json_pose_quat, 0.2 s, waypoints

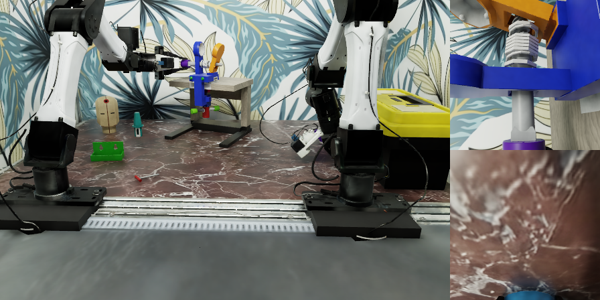R 261 -348 14, -5 -34 -94, 99 -16 0, 32. L 528 108 239, 40 -91 -7, -12 2 -99, 26. Camera -658 -73 354, 95 4 -32, 4 -100 0
{"right": {"position": [0.261, -0.348, 0.014], "rotation": [0.115, 0.750, 0.639, -0.131], "gripper": 0.032}, "left": {"position": [0.528, 0.108, 0.239], "rotation": [0.108, -0.186, 0.707, -0.673], "gripper": 0.026}}

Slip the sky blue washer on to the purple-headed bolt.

{"right": {"gripper": 0.000}, "left": {"position": [0.529, 0.110, 0.234], "rotation": [0.087, -0.196, 0.722, -0.657], "gripper": 0.000}}
